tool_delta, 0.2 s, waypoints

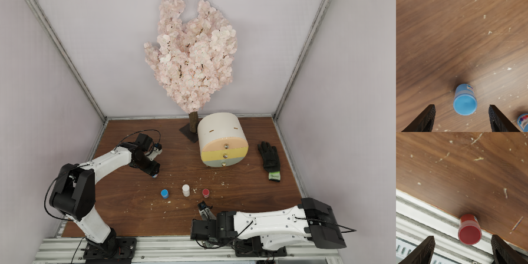R 36 830 166, -12 97 21, 88 1 47, 66. L -255 830 456, 13 97 20, 86 -1 -51, 66. Camera 890, -2 77 64, 100 3 0

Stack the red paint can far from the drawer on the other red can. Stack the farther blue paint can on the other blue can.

R497507500497501503501 L500499500501500499499
